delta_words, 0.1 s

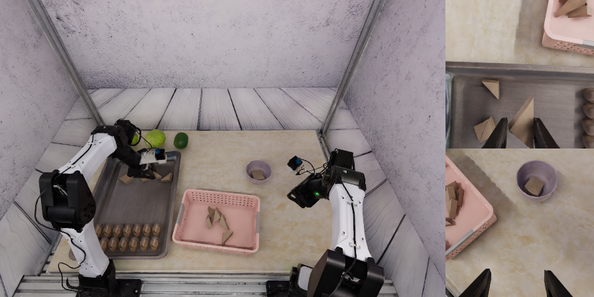R 238 697 429, -36 82 44, 78 1 63, 55. L -282 739 540, 44 89 5, 7 2 -100, 24. Camera 887, -1 74 67, 100 2 0

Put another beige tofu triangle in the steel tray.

R right 0 tipaway 0 open 1 L left 57 down 52 away 8 tipnear 13 ccw 1 tipleft 4 close 2
